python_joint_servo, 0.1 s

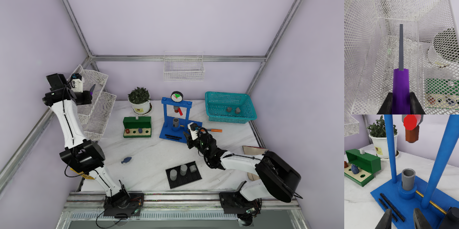R joints 43 84 32 37 10 3, 327 -36 158, 81 52 -26, 54 -84 0, 29. L joints 32 107 126 -63 20 18, 437 503 336, 74 5 -67, 8 -100 1, 20. Camera -117 57 869, 63 -1 -77, -1 -100 0
right.servo_j([0.753, 1.459, 0.553, 0.647, 0.175, 0.046])
right.gripper.move(0.029)
left.servo_j([0.558, 1.874, 2.197, -1.107, 0.354, 0.313])
left.gripper.move(0.020)

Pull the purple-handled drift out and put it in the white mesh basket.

right.gripper.move(0.028)
left.servo_j([0.561, 1.890, 2.227, -1.141, 0.339, 0.336])
left.gripper.move(0.000)
